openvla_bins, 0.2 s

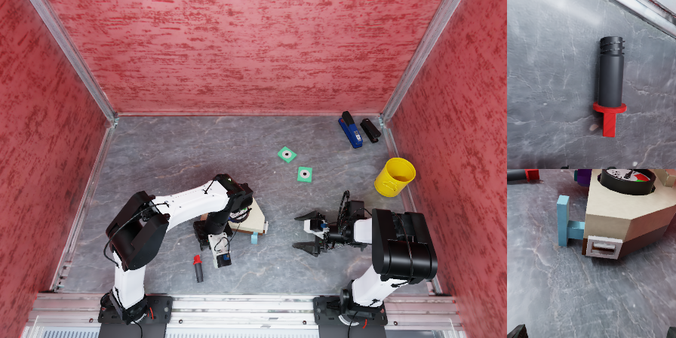R 141 201 906, -93 3 37, 14 -90 40, 80. L -141 233 865, -32 74 58, -86 3 -51, 24. Camera 924, -1 -52 -85

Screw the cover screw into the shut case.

128 128 128 128 128 128 213 128 128 129 128 128 129 65
